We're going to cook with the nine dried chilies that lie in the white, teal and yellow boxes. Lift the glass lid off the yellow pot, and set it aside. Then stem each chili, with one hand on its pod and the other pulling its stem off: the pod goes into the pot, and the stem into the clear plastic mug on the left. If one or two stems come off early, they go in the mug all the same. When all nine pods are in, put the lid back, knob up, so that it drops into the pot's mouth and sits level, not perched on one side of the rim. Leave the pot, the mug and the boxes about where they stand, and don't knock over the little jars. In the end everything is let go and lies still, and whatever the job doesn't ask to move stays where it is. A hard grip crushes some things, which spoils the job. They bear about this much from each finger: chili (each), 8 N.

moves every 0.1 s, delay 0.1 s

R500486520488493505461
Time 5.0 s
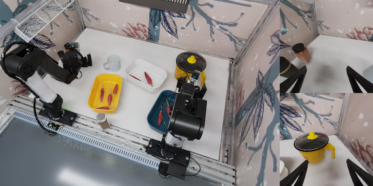C555 R570672391553515584585500447095 L409682445497527596600498504095

R501472541475486510461
R500466557466479514479
R496486556456475517500
R489529548444473521500
R485551544438471523500
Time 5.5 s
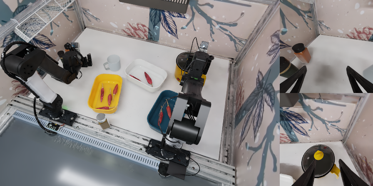C555 R574650413538532587592497461057 L409682445497527596600498504095

R483546521451478519500
R483534498468485514500
R483527478480492509500
R488518481488495506500
R494508490494497503500
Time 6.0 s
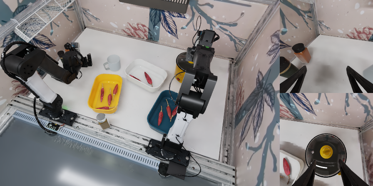C555 R571662424514572568598499481057 L409682445497527596600498504095

R496502495497498502500
R498500497
R499498499
R500497500
R501496501
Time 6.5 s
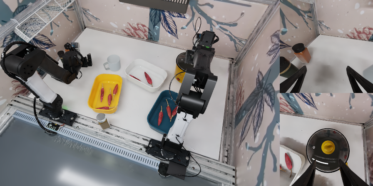C555 R570664421511576564599501483057 L409682445497527596600498504095

R501496502
R501496502
R501497502
hold
hold
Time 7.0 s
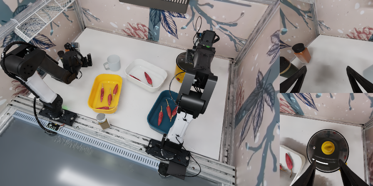C555 R570663422510575565599501483057 L409682445497527596600498504095

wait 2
R503508509
R505515518
R507523525
R506529528
R504525524
R503518521
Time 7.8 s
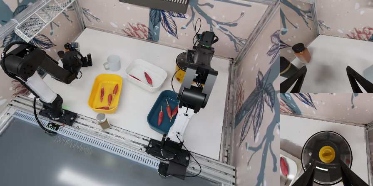C555 R572670428510576564599501483057 L409682445497527596600498504095

R502508515
R501503511
R499501507
R499502506
R498503505
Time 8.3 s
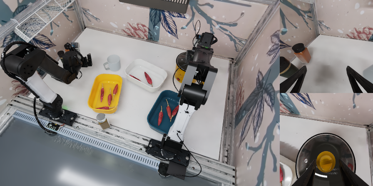C555 R573673431510575565599501483057 L409682445497527596600498504095

R498503505
R499504504
R500504502
R502502500
hold
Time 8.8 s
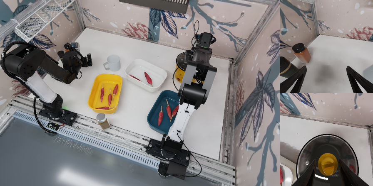C555 R572673432510575565599501484057 L409682445497527596600498504095

hold
hold
R500500500500500500464
R500500500500500500464
R500500500500500500480
